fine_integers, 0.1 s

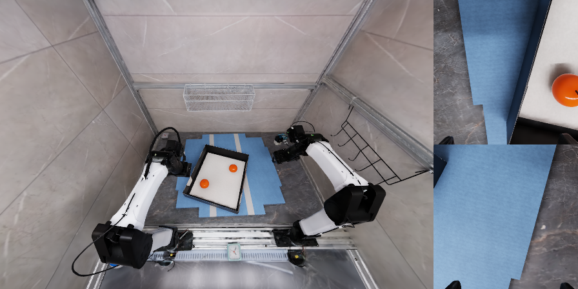R 354 -288 182, 26 7 -96, 23 -97 -1, 78. L 285 267 185, 28 -2 -96, -7 -100 0, 77. Camera -42 90 799, 64 -2 -77, -3 -100 0
35367,-28810,18249,-30522,-3567,-4181,7768,28525,26663,18535,30946,-1128,4399,7666

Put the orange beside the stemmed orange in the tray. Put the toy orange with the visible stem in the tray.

done
